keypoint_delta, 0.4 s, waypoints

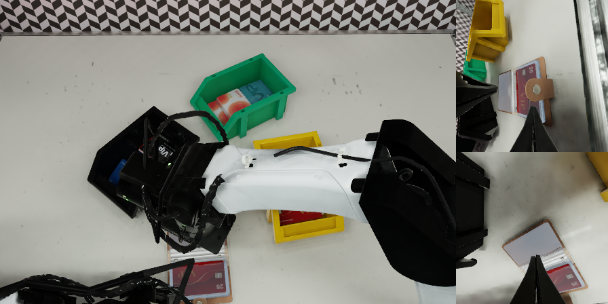R -51 671 322, -2 96 28, 89 15 -43, 0. L -85 694 222, 55 64 54, -1 65 -76, 0. Camera 715, 0 81 58, 100 0 0

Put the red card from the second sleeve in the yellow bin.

R499479505502508463506504473 L497502500496504500497504500
